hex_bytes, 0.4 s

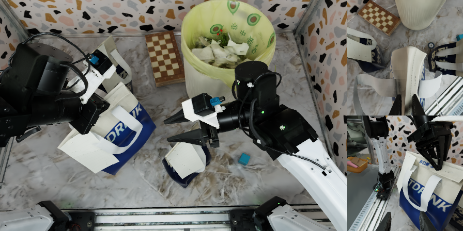R -7 486 191, -97 19 -16, -18 -7 98, 36. L -160 488 253, 39 80 46, 76 0 -65, 13. Camera 843, -1 91 42, 100 1 0

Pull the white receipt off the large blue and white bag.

7DA7FCAB78008037FF9F192C7EF5FA73F9EF84AFFF
